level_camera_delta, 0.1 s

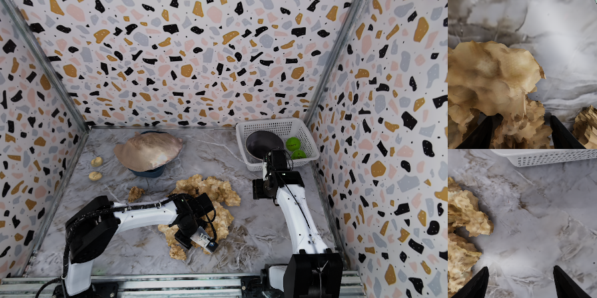R 182 765 426, -1 92 38, 100 -1 4, 66. L -73 909 299, 17 98 -8, -58 4 -81, 61. Camera 930, 3 78 63, 100 -4 0

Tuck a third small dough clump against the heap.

R500500500500500500499 L493477495498499502501
